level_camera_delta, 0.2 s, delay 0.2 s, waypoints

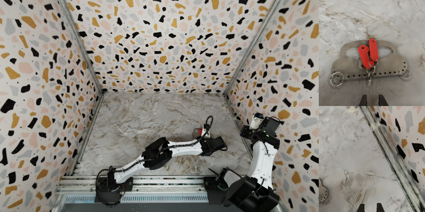R 527 671 387, 28 72 63, 92 0 -40, 13. L 314 796 402, 25 64 72, 97 -16 -19, 13. Camera 874, 2 76 64, 100 -3 0

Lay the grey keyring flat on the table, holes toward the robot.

R501500500500501499501 L499503500500500501499
